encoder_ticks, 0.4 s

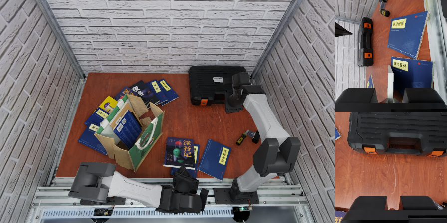R joints 3 95 87 -56 0 1, 359 -286 167, 42 2 -91, 4 -100 0, 0. L joints -98 98 54 -9 -53 31, 101 -52 111, 74 -47 -47, -51 6 -86, 9. Camera -118 25 928, 54 -1 -84, -1 -100 1
2081,3132,3034,1409,2047,2054,0,932,3161,2660,1951,1440,2397,9

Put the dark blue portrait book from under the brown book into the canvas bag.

2081,3132,3034,1409,2047,2054,0,930,3159,2670,1957,1432,2402,0
